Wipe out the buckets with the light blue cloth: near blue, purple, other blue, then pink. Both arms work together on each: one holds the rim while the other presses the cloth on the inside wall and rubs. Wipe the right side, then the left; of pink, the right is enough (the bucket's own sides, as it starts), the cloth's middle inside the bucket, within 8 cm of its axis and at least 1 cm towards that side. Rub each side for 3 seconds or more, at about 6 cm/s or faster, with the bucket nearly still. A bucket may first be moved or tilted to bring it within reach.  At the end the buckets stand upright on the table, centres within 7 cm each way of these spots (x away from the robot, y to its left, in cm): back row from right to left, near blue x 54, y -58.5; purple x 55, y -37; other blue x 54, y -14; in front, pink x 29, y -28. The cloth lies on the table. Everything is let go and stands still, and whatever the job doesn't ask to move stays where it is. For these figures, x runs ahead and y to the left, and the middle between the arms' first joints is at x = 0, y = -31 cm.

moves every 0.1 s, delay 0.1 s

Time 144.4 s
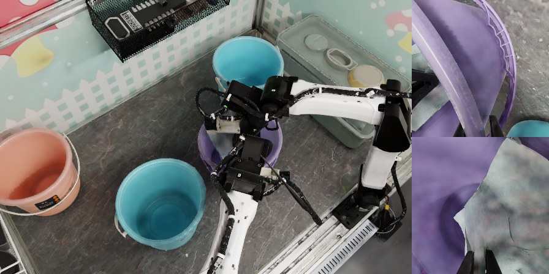C559 R521704371472596505504496600009 L522698347500584554497554416013

R489496495502491507493
R488495495502490508493
R487495495502489508493
R487495494503489508493
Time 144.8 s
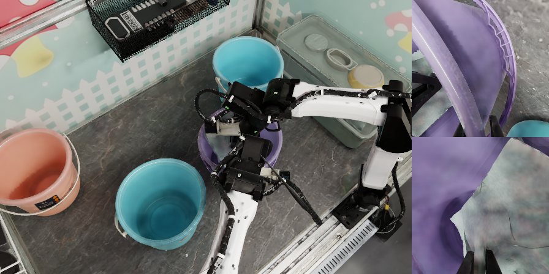C559 R520704370467594504496494600009 L522698347500584554497554416013

R488495495502490508493
R489495495502491507493
R491495497501494506493
R493495498501496504493
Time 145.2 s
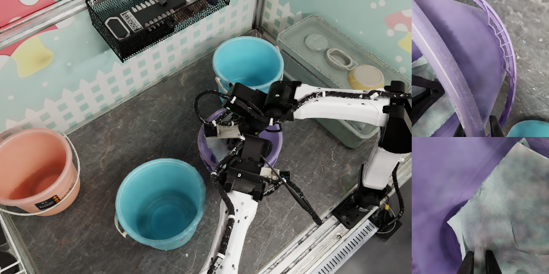C559 R518704369461592503488492599009 L522698347500584554497554416013

R495496499501498503493
R496496499
R496496499
R497496499
